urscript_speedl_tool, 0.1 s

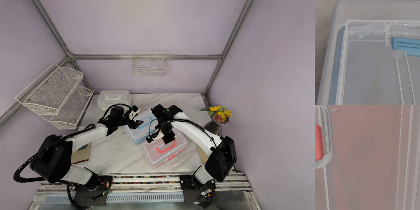R 40 643 270, -11 99 -5, -51 -1 86, 73. L -128 667 420, 67 54 50, 60 -1 -80, 73. Camera 801, 1 77 63, 100 -1 0

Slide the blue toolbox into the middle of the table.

speedl(in_tool([-0.005, -0.002, 0.001, 0.00, 0.00, 0.00]), a=5) # right
rq_move(165) # right
speedl(in_tool([0.017, 0.002, -0.006, -0.01, 0.05, -0.03]), a=5) # left
rq_move(165) # left
